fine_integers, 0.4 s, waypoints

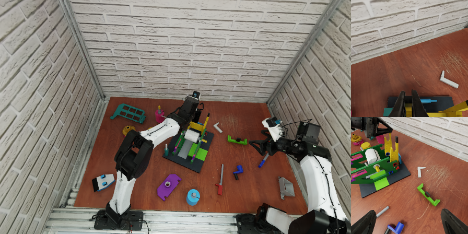R 303 -288 246, 63 52 -57, 63 -78 -2, 89. L 501 -20 186, 78 -34 -52, -40 -92 0, 10. Camera -111 93 905, 61 -2 -79, 2 -100 4
30317,-28790,24554,-23881,-8240,-12396,8890,50128,-1974,18600,25203,-5290,14221,950

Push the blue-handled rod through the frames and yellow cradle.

30564,-30289,19972,-26803,-4738,-10607,3357,48084,-1053,15252,25138,-5181,14311,0
